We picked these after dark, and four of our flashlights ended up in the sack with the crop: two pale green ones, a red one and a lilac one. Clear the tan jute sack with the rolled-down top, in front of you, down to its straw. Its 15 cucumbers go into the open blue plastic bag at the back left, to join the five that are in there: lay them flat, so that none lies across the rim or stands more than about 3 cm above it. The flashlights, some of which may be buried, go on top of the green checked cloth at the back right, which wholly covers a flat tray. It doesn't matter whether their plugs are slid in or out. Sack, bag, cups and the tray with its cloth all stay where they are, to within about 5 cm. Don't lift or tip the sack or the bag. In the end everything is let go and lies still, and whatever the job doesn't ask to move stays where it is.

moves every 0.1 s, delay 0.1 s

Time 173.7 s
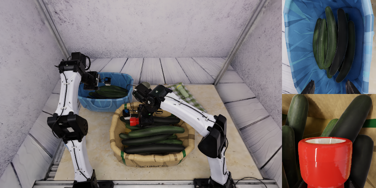C549 R498659337468595501489495599048 L437640389524586545493547412039

R500494500
R500498500
hold
hold
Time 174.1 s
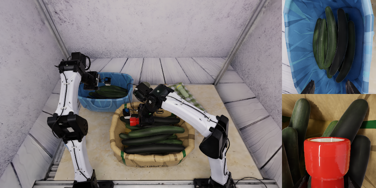C549 R497657337467594501489495599048 L437640389524586545493547412039

hold
R500499501500500500494
R500499501500500500494
R500499501500500500488
R501500501500500500488
R501501500500500499488
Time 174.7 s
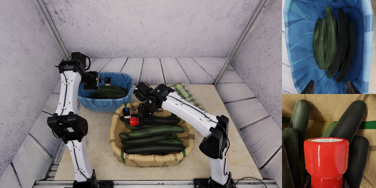C549 R497656337466594502490494599037 L437640389524586545493547412039

R501501500500500499488
R501501500500500500494
R500501500500500500494
R500496501501500500494
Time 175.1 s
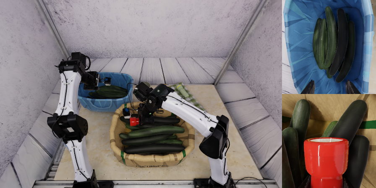C549 R497656337466594502490495599036 L437640389524586545493547412039

R500490501501500501504
R500480501502500502500
R500474501502500503500
R500470500502500503500
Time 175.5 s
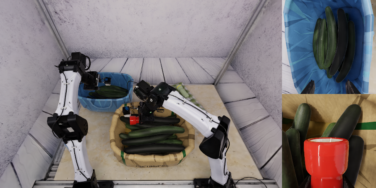C549 R497652337464593503490492599036 L437640389524586545493547412039

R501471500502499502500
R501480499
R501493500498499498500
R501509500496500496500
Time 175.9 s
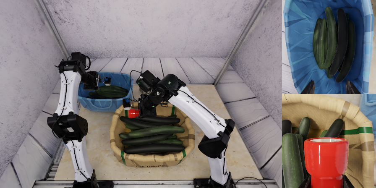C549 R497637337457590509491485598036 L437640389524586545493547412039

R501516500495499495500
R499516500496499496500
R497515502497499497500
R496514503498499498500
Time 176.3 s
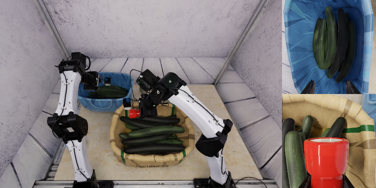C549 R498637336459591508490488599036 L437640389524586545493547412039

R496513503
R496512503
R497510503
R498506502
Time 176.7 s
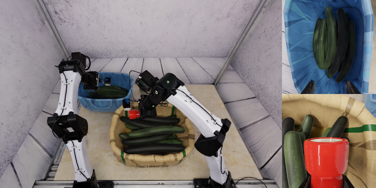C549 R497639337460592506490489599036 L437640389524586545493547412039

R499502501
R499498500
R499498500
R500498500
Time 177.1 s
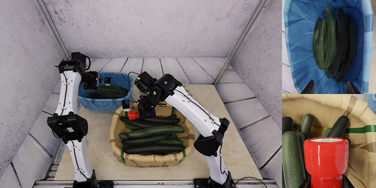C549 R497641337461592505489490599036 L437640389524586545493547412039

R501498500
R501498500
R501498499
R501498499
R501498499
R501498499
R509498504500503500500
R517498509499505500500
